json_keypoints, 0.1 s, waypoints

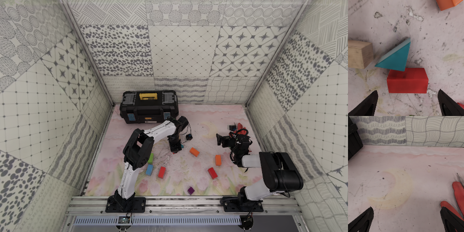R 382 -278 95, 90 17 -39, 16 -98 -6, 93. L 320 54 55, 1 0 -100, -97 -24 -1, 82. Camera -117 61 903, 63 -1 -78, -1 -100 1
{"right": {"points": [273.3, -299.0, 141.8, 372.6, -222.5, 98.3, 391.2, -333.9, 91.8]}, "left": {"points": [318.3, 53.7, 174.9, 270.2, 41.9, 54.2, 369.8, 66.2, 55.6]}}

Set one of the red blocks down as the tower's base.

{"left": {"points": [318.0, 53.2, 174.8, 267.5, 42.5, 55.0, 367.3, 66.5, 54.7]}}
